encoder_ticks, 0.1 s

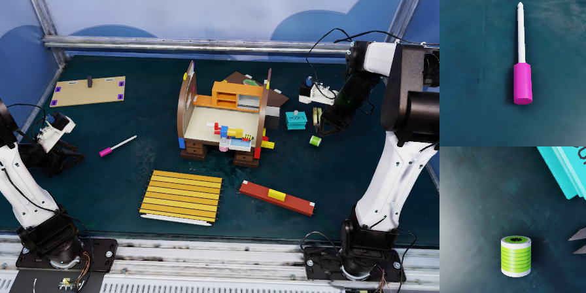R joints -5 101 74 -55 -14 -66, 345 -295 76, 13 23 -97, 88 -47 1, 43. L joints 46 89 36 -33 54 89, 250 362 45, 59 -55 -59, -70 -71 -4, 35. Camera -296 -34 686, 67 3 -74, 4 -100 0
1992,3197,2885,1427,1887,1293,43,2567,3060,2455,1671,2666,3064,35

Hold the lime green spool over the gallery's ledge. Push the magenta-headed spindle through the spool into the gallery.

1992,3197,2885,1427,1886,1293,44,2558,3059,2443,1663,2700,3055,34
